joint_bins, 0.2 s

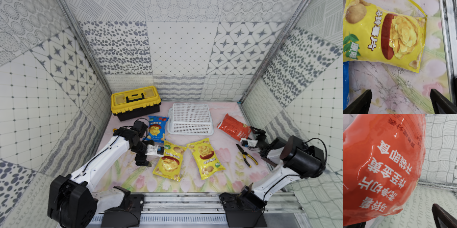R joints -44 113 38 48 -51 -110, 385 -485 57, 93 19 -30, 30 4 95, 91. L joints -20 75 57 -67 22 78, 196 169 131, -6 -39 -92, -99 15 1, 86. Camera -41 61 799, 63 0 -78, 0 -100 0

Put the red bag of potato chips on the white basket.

131 129 131 126 129 129 247 128 128 128 128 128 128 234
